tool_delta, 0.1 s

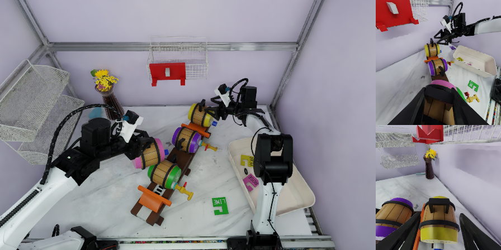R 102 668 671, -86 25 44, 46 1 89, 68. L -146 580 424, 67 43 61, 70 -9 -71, 46. Camera 884, 0 77 64, 100 0 0

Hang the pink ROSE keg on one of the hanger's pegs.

R500500500500500500501 L553456514531516494454
